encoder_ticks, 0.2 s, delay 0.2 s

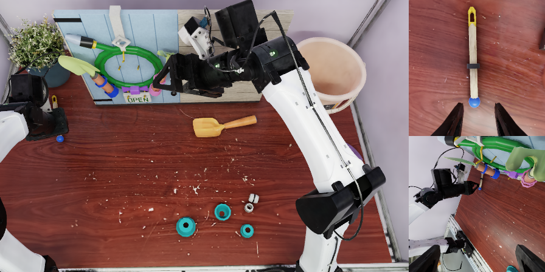R joints 28 114 129 -64 -39 25, 374 18 323, 13 77 -62, 36 -62 -70, 87. L joints 6 103 68 -31 -3 -9, 408 359 67, 38 10 -92, 28 -96 1, 39. Camera -7 -7 861, 44 -6 -90, -2 -100 5
2372,3345,3510,1316,1610,2328,87,2112,3220,2822,1690,2012,1944,39

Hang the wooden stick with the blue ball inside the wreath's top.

2372,3345,3510,1316,1610,2328,87,2121,3217,2831,1654,2008,1943,39
